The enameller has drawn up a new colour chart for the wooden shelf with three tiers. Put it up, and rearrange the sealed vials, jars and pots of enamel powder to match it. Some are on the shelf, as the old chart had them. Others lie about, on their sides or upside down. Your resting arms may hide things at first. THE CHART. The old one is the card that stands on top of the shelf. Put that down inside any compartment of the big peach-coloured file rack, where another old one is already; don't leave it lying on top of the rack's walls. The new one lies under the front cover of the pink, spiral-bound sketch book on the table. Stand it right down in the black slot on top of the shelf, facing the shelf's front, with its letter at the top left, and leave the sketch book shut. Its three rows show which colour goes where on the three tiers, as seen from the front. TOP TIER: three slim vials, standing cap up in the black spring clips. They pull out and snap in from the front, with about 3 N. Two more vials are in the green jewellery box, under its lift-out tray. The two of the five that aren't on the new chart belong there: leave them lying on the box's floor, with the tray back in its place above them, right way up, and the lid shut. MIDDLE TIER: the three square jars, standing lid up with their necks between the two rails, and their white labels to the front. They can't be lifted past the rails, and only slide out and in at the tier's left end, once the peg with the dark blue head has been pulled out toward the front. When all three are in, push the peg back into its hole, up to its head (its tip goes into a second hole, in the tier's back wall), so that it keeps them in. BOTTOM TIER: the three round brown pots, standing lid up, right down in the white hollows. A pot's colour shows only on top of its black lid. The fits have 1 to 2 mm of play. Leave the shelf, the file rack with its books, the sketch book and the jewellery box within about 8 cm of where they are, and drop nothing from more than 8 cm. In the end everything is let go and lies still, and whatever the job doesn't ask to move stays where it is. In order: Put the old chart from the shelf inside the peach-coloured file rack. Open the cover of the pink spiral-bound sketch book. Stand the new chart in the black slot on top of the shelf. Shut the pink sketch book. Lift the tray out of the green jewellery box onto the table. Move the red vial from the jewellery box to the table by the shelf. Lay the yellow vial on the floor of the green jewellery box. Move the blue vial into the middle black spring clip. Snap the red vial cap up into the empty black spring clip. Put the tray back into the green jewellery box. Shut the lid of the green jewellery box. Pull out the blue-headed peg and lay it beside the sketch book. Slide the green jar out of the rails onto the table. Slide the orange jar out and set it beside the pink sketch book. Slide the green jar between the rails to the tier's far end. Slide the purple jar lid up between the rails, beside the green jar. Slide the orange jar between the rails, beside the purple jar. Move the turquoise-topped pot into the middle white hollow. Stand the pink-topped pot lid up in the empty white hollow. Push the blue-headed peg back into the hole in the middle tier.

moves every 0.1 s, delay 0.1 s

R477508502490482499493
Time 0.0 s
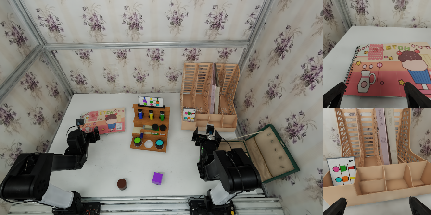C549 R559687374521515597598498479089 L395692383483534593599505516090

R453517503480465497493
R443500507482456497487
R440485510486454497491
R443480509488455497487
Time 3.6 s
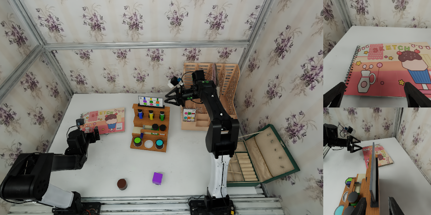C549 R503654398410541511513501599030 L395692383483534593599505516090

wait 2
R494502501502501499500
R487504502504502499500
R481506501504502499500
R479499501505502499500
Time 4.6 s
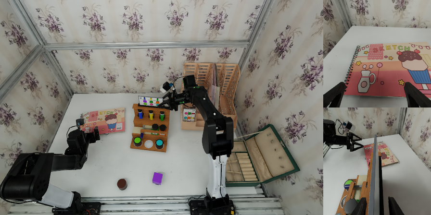C549 R493663397410542508511505599030 L395692383483534593599505516090

R502483499505502500500
R503481500506502500500
R503481500506502500500
R503481499506502500500
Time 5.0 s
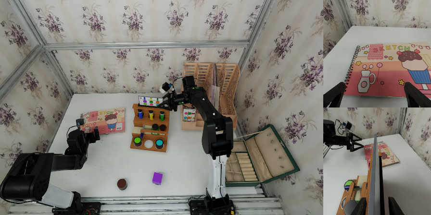C549 R493663397410542508511505599030 L395692383483534593599505516090

R503483499505502499500
R502488501504501499500
R501494503503501500470
R499497505503500501470
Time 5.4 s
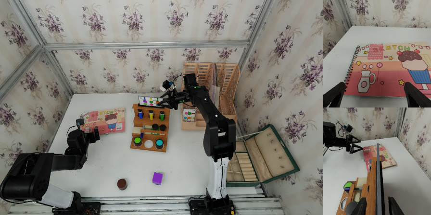C549 R493658396410542511512500599021 L395692383483534593599505516090

R502494503503500504488
R504492498501499506500
R506488495499499506500
R506484491496498506500
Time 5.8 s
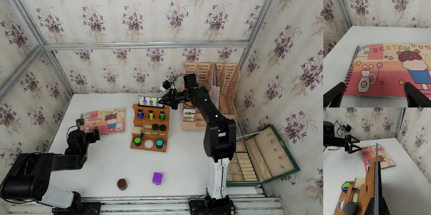C549 R494658397410541513513498599004 L395692383483534593599505516090

R508475494497499506497
R510466497499499506497
R508467497500499506497
R507471497500499506497
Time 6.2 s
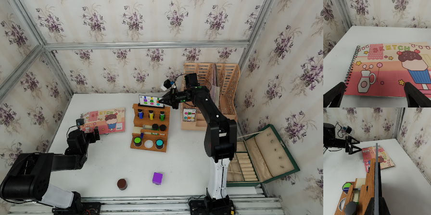C549 R495655397409540513513498599004 L395692383483534593599505516090

R505484496498499504497
R501492495498498503497
R500493495498497503497
R500492496499497503497
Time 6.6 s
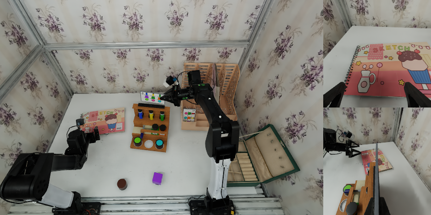C549 R497651397409538514515498599004 L395692383483534593599505516090

R499493497499498503497
R500497499
hold
R501503501
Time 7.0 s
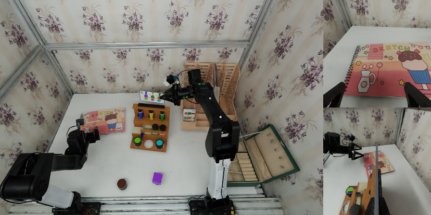C549 R496648396407536512512498599004 L395692383483534593599505516090

R501503501
R500503501
R500504501
R500503501
R500503501
R500503501
R500503501
R517504500496516495497
R534504498492531490497
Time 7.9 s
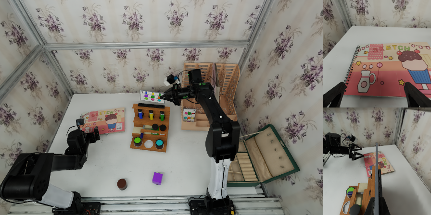C549 R497648396407536513513500599004 L395692383483534593599505516090

R550500485489541486497
R558484479493544485497
R560481472493544485497
R561491468490544484497
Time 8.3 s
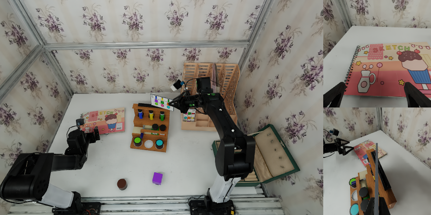C549 R511649386423551539550510586004 L395692383483534593599505516090

R561500468487544484497
R563506465485544484497
R562504464486542485497
R562501463488540485497
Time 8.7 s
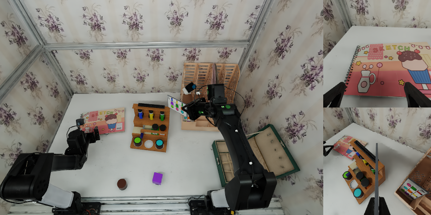C549 R527646374450565557580510559004 L395692383483534593599505516090

R562497467493534487497
R563496472496529488497
R566496484502521491497
R566498494506514493497
